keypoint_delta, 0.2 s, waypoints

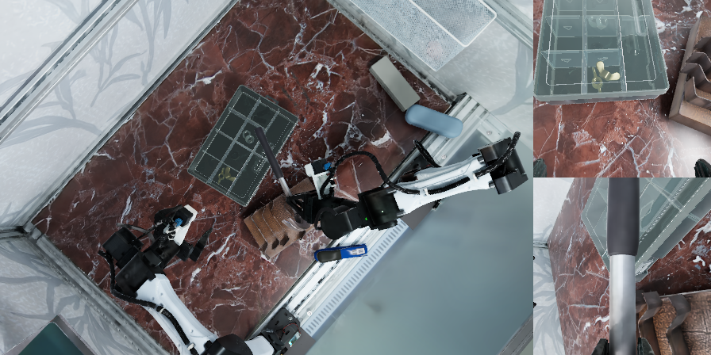R 65 997 13, -78 59 20, 63 75 22, 17. L -190 992 -41, 48 67 57, 81 -8 -59, 95. Camera 1157, 0 100 7, 100 0 0

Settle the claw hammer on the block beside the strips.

R508512498561554541548519534 L500500500503499498496500503
